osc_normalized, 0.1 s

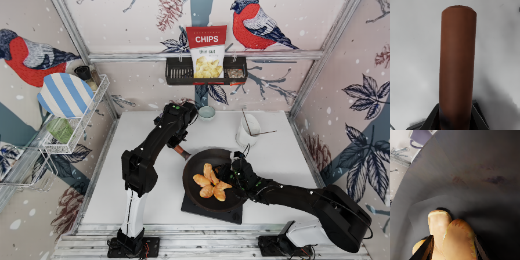R 290 -54 97, 62 54 -57, -1 -72 -70, 47. L 391 162 182, 19 29 -94, 80 -60 -2, 31. Camera -119 51 884, 64 0 -77, -1 -100 -1

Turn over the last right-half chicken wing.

[-0.026, -0.027, 0.018, 0.000, 0.000, 0.000, -0.05, 0.000, 0.000, 0.000, 0.000, 0.000, 0.000, 0.45]
